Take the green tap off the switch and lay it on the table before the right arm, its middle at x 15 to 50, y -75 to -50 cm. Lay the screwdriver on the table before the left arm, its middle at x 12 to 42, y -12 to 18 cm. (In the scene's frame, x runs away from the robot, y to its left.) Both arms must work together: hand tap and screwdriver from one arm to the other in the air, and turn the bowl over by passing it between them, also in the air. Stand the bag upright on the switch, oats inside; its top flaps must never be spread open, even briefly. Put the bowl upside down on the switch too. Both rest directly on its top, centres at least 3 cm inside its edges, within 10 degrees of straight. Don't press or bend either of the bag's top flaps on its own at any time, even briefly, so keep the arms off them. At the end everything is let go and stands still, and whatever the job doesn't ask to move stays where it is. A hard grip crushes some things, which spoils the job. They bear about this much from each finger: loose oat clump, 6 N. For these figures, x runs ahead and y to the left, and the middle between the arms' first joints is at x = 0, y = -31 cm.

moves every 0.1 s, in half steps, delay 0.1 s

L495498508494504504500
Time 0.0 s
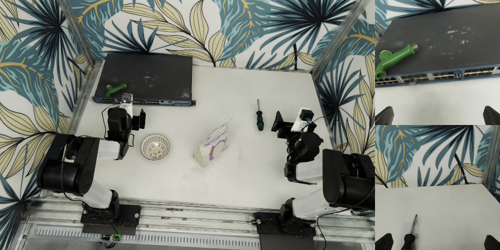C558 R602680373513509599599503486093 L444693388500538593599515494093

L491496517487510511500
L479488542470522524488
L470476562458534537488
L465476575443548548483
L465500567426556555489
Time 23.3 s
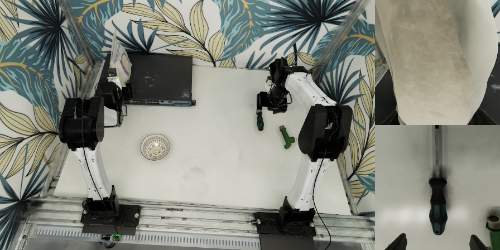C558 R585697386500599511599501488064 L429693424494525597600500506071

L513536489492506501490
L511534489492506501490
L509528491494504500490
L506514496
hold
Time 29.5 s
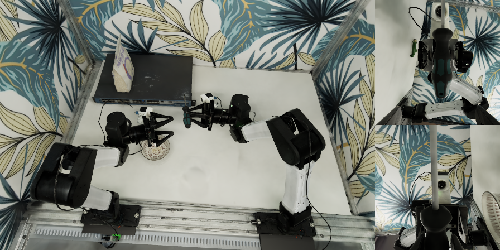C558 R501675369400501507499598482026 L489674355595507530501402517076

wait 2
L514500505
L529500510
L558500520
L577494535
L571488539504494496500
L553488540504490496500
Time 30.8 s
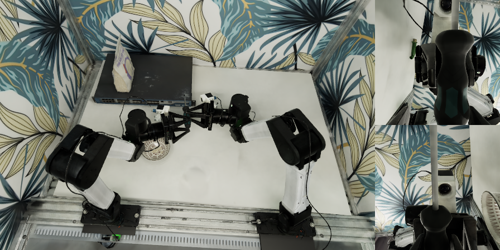C558 R501675369400501507500598481026 L504676359596508528503402518053

L503488512502496496487
L503492510500496498463
L502498506498498500469
R500494500 L500506502496500500481
R500494500 L500504500496500500481
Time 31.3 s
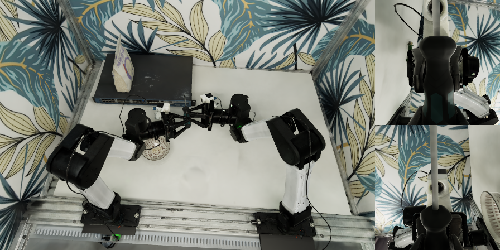C558 R501676369400502507500598480026 L505674360595505530500401516030

R500494500 L500504500496500500481
R500494500 L500504500
R500494500 L500504500
R500494498 L500504500
R500494500 L500504500
R500496500 L500504500
R500494500 L500504500
R500496500 L500504500
R500496500 L500504500
R500496500 L500504500
R500496500 L500504498
R500496500 L500504498
R500496500 L500504498
R500496498 L500504498
R500496500 L500504498
R500496500 L500504498
R500496500 L500504498
R500496498 L500504498
R500496500 L500504498
R498496500 L500504498
R500496500 L500504500
R500496498502500502528 L500504498
R500496498502500502528 L500504498
R500500498500500500520
R498512498492498497500 L500496500506500502490
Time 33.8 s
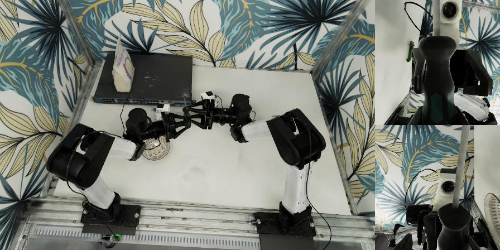C558 R501674369400499507498599484053 L505675360595506530500402520030

R498514498492498497500 L500496500506500502490
R498514498492500497500 L500496500506500502490
R518514499492500497500 L480498495506500502490
R536514498492500497500 L461498491506500504490
R559516490491502489500 L434506480505504516490
R577518485493504480500 L412512478506504526490
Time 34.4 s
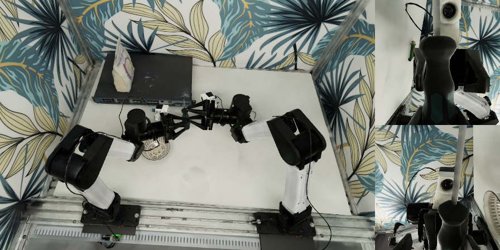C558 R503673368400500507499599484053 L501677359595510531504402521030

R554530474488506465500 L416508476512510535490
R517554461481504453500 L428512471515516539490
R480584447471506434500 L434524469511520545490
R460604441464512418500 L430526471511520547490
R451612435463518402493 L413530466512520557490
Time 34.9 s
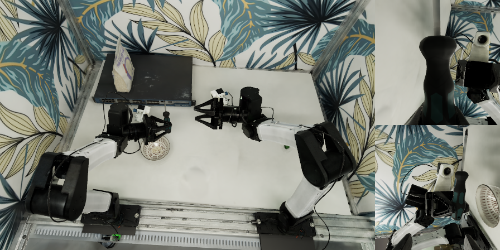C558 R505669363403521511519597487053 L484681358589534531529406519030

R455616431464524388493 L401532461513522565490
R467624428463528376494 L373544457514524581490
R479628425465530370500 L350554452515526595490
R495638430465532368500 L334564447511528607490
R511652431463534366500 L328568448510530612490
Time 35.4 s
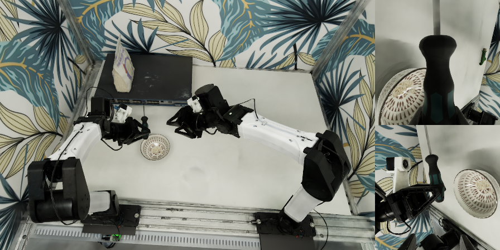C558 R483670349428567516564574479044 L459690353564572527572431511030

R540646443466532382500 L322564454510530616490
R561624454471528402500 L315554465514528617490
R578598469479522427500 L344568479515524599490
R573576481482516447500 L373586487512520579490
R565566487485512459500 L416578508512514551490
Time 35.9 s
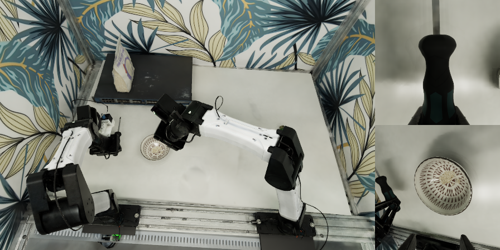C558 R481681343463592514585540465044 L431707342514597521599486497030

R549560489486510467500 L446556528514508531490
R541558491488508471500 L467520542519504519490
R537558489488506473500 L477498542521502511490
R533552490488504477500 L482492531517500507490
R527534490491504485500 L488492523512500503490
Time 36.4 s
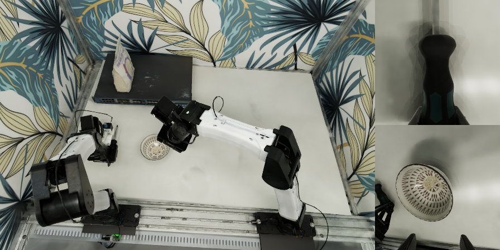C558 R485687342472595512587530462044 L426715343504597522600498493030

R520514493495502490500 L489492521510500503490
R512504495 L491492519508498501490
R508504497 L493494515508498501490
R506502500 L495494510506498502490
L497496508
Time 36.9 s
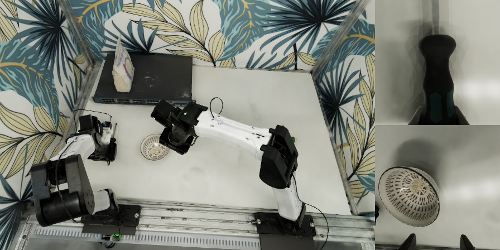C558 R487688341476597511588526460044 L424715345502597526600499493030

L500498504
hold
hold
hold
hold
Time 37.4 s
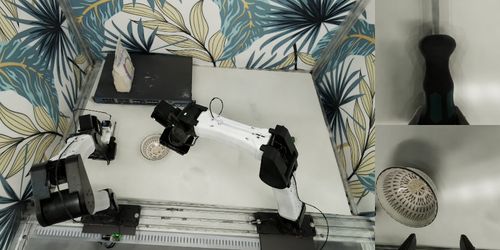C558 R487689341477597510588525460044 L424714345502596527600500493030

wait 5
R494516502 L500500498500500500528
R488532505 L500500498500500500528
R477566510 L500500498500500500520
R463594517
R461602519 L502490494
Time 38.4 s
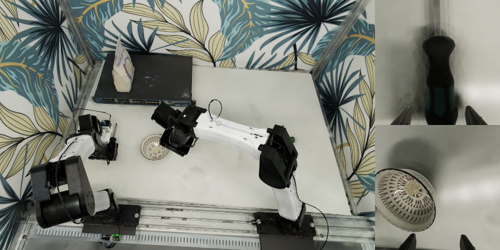C558 R486695342477597510588525460044 L424714346502596528600500493056

R465594518 L501478492
R473554514500500504490 L503450488498502496500
R477524512502500506490 L507424485497502492500
R483510509502500506488 L524400498498508478507
R486512505500500504493 L544390505498516464507
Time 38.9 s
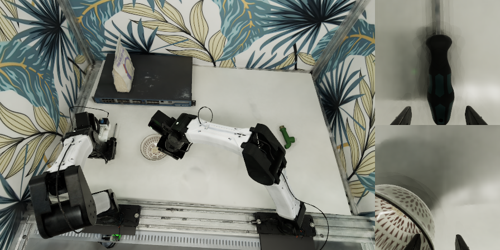C558 R483705343477597510588525460032 L424704346503595530600499494059

R490514505500500502489 L573394515496524446511
R492514503500500500492 L592400524495530432508
R494514500498500500476 L606404531495534424512
R496512500498500500480 L611400534496536418508
R496504500500500500494 L613392538500536416512
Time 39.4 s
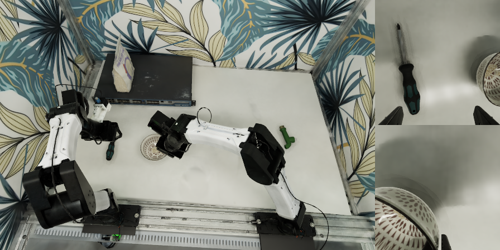C558 R482706344475596511588527460006 L436684355538588529592467480077

R502506498 L613384540502536416508
R506486498 L605390535502532420510
R510466497 L598396529501530426506
R515424521515488513496 L577416517500522438506
R523384543530478526496 L561432510499516450500
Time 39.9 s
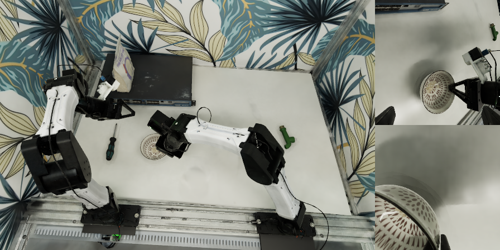C558 R482706344477597510589525461006 L451667365574564521567435464091

R521362577549462545496 L540452499500510466500
R506336614569450565496 L526466498500506476500
R481330634582442579496 L518476497499504484500
R465332633588436582496 L514480499499504486500
R453350603579442571496 L512482499499504488500
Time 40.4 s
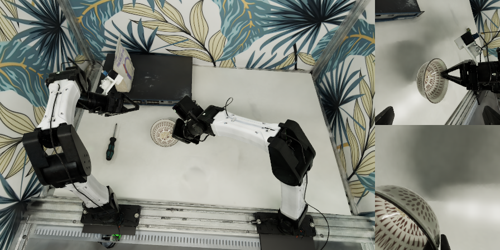C558 R493694361453585525585551489005 L455663365581556519559428462092

R449358576568450559496 L512482499499504488500
R447368540553462546496 L510486499499504490500
R451378519541472539496 L506492500500502494500
R463394509532482532496 L504496500
R470404508528488526496
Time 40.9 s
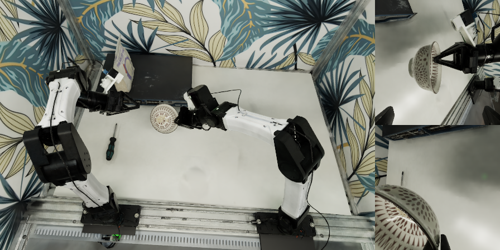C558 R490688369435570529575564513005 L456661365584552517554425462092

R474406508526490524496
R477404510524492524496
R479410510522494523496
R483424509519496519496
R487452509513498513496
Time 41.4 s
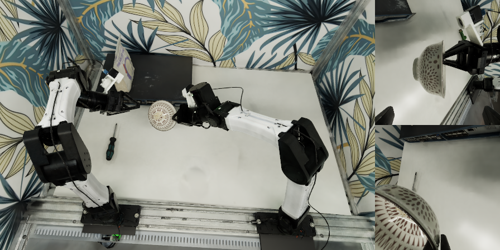C558 R488679370429563532570569521005 L456661365584552517554425461092

R490482507506498506496
R496502502
R498508500
R498508502
R498508502
R498508502
R498508502
R500508502
R498508502
R498508502
R498506502
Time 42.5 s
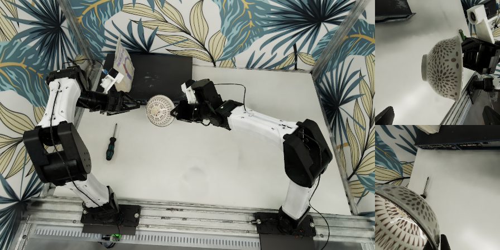C558 R487676370426559533567570524005 L456661365584552517554425462092

R500504500
hold
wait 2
L508514503498500496500
L521526509495500492500
L545542513495500492500
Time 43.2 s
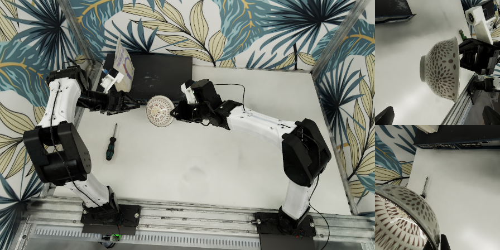C558 R487677370427560533567570524005 L457661366584552518554426461092

L565552514495500492500
L577550517497498492500
L578540525504496494500
L564526526508494495500
L550518527508492495500
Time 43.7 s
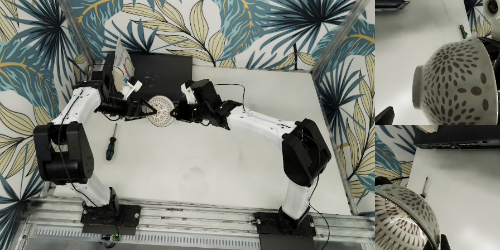C558 R487677370427560533568570524005 L473673366586550511551422464092

L526508522508492497500
L509502517506492500500
L501498510506494500500
hold
hold
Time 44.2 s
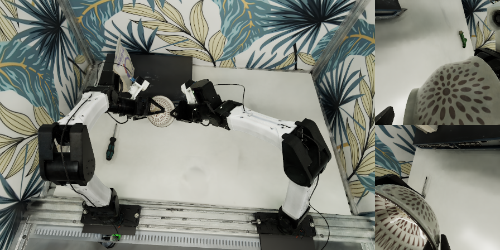C558 R487677370427560533568570524005 L476674370586549515551421465092

L500502496
L500500498504500502460
L500500500502500502460
L500502500502500502465
L500502498500500500482
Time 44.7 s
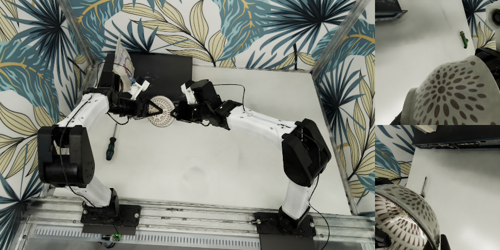C558 R487677370427560533568569523005 L476674369585550516552423463056

L500500498498500498483
R498496500 L500500498498500498483
L500500498498500498483
hold
R498496500
R498496500
R498496500
R498496500
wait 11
R498498500500500502528
R498498500500500502528
R502502500500502500519
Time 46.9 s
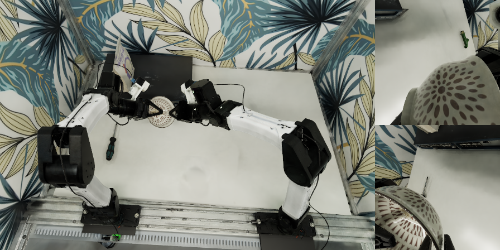C558 R485674371424556533565572527031 L476675368585550515552422465056

R514522497493504492500 L501492510506500500490
R514524495493504490500 L501492510506500500490
R514524495493504490500 L501492510506500500490
R529512488493504490500 L499486514510500501490
R543500481493504492500 L497482520516500501490
R574476469495504492500 L479472521518502503490
R595458459495502492500 L461460521523502506490
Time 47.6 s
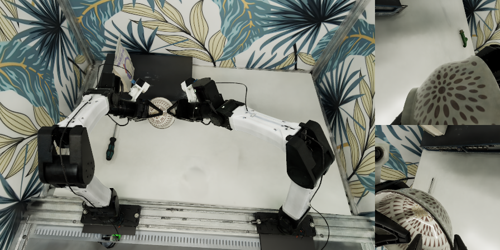C558 R489671368425557533565571526032 L476674368586549515551422464056

R592460462496500494500 L461464551542510525490
R576476467493498492500 L473478572555520544490
R544516473489496491500 L493500599569528563490
R525546480487496487500 L502514614578528577490
R513556485487496487500 L502522622582528583490
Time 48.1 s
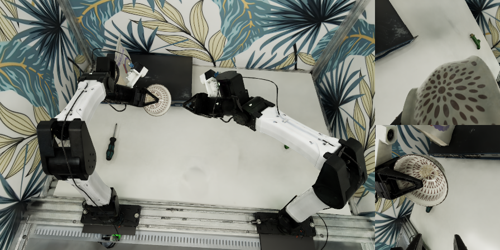C558 R501658365424554537564572527032 L474669383577559523558449436056

R511548489489498489500 L497518635588526586490
R509540491491498491500 L492510647594524588490
R510540493491498491500 L491500653598522587490
R508534495491498493500 L489492657602522587490
R504524498494498494500 L489482663604522587490
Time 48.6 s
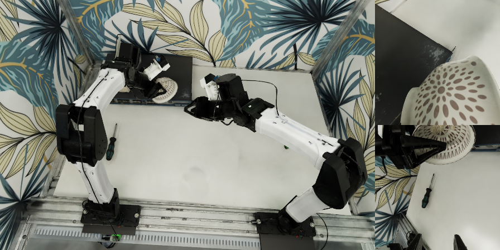C558 R502662363426558534566571525032 L478675403554574541549512414056

R500518498 L490474667606520587490
R500516502 L490464669608518585490
R500510502 L492454667610518585490
R500506502 L494442667610518585490
L492458649601512571490
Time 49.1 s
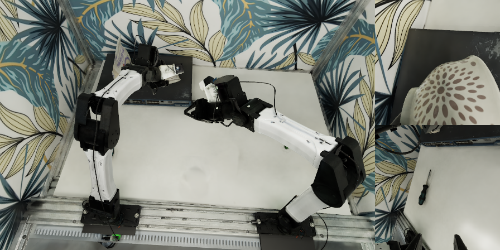C558 R502664362426560532567570524032 L481682427534566567510569428056

L493476631590508558490
L490496589565502540490
L490514555542496525490
L492520523521494515490
L497520510511496509490
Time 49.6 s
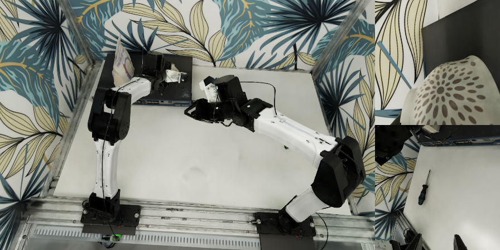C558 R502664363426560532567570524032 L482692439529554579486584448056

L495506510508494505490
L493504511508492505490
L493504511508492503490
L491504511508492503490
L491504511506492504490
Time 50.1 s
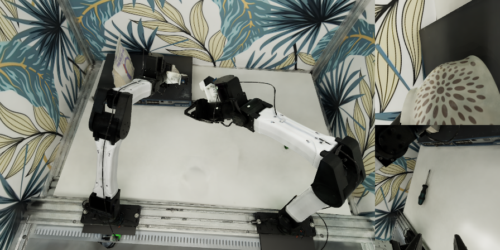C558 R502664363426560532567570524032 L482692439530553579485585449056

L491502511506492506490
L491502509506492506490
L490502507504492504490
L490502505502494504490
L490502503
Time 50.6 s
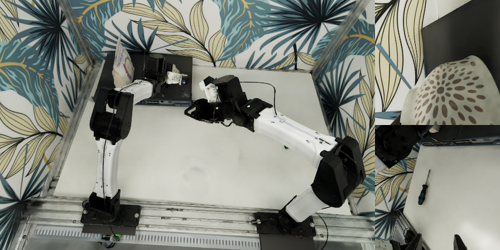C558 R502664363426560532567570524032 L482692440527551582485586452056

L492502501
L494502500
hold
hold
hold
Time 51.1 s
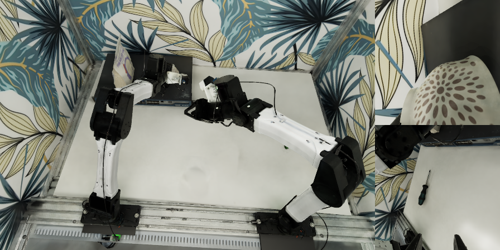C558 R502664363426560532567570524032 L482692440526551582484586452056

L500502498498500500538
L500502498498500500538
L502502498498500500526
hold
hold
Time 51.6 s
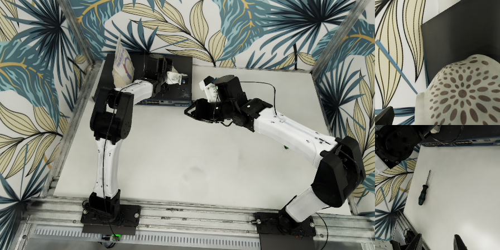C558 R502664363426559532567570524032 L482692440526551582484586452092

hold
L498502494496500500500
L497504490492500503500
L495504484486500503500
L495502480482500505500
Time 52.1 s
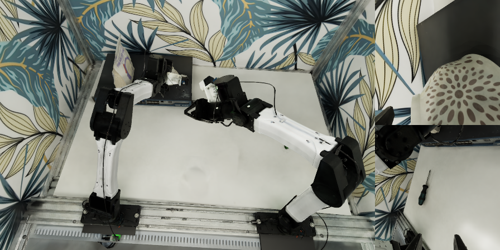C558 R502664363426559532567570524032 L481695439525555580483584448092

L492494474480500505500
L492490466480500505500
L487490451482500503500
L481490435484500503500
L477488423490500501500
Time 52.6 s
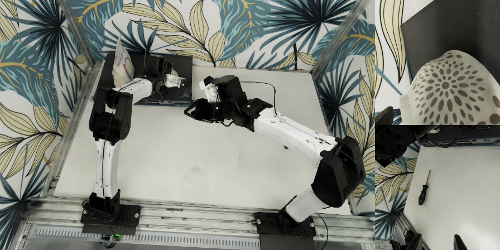C558 R502664363426559532567570524032 L479696433523563574481577440092

L478486421494500500500
L479464423
L481442427
L484430443
L489424457
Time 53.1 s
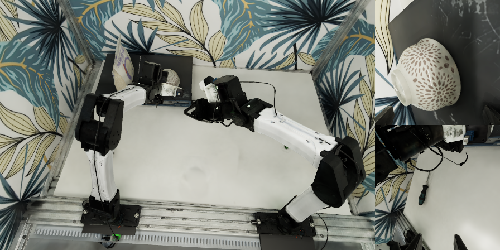C558 R502664363426559532567570524032 L475694420522567571480575437092

L492448472
L494476478
L497496482
L497498484
L497492488
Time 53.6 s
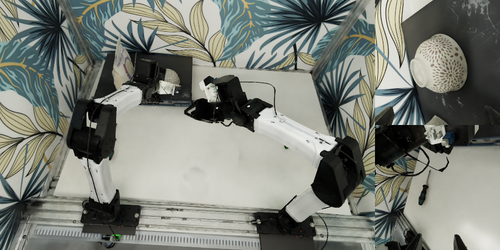C558 R502664363426559532567570524032 L474686417523565573480576438092

L499492490
L499488492
L500486494
L500490498
L502496498
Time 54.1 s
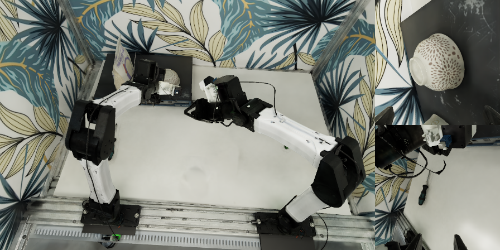C558 R502664363426559532567570524032 L474685416523565573480576438092

hold
hold
hold
hold
hold
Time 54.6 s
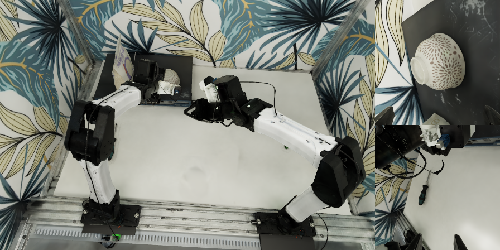C558 R502664363426559532567570524032 L474685415523565573481576438092

hold
hold
hold
hold
hold
